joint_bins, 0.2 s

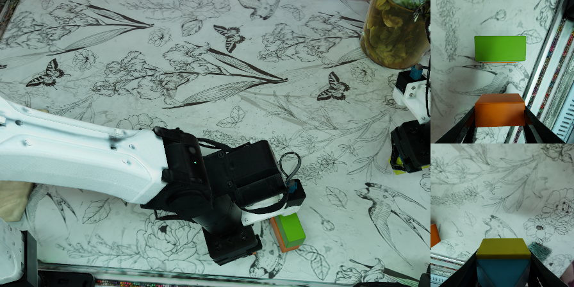R joints 4 69 50 -61 -2 -14, 221 -284 114, 19 6 -98, 31 -95 0, 59. L joints -73 91 53 -33 -1 -2, 99 -17 60, 11 -32 -94, -95 -33 0, 59. Camera -158 12 701, 55 3 -83, 6 -100 1

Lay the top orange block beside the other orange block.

128 128 128 128 128 128 50 127 135 129 136 127 127 50
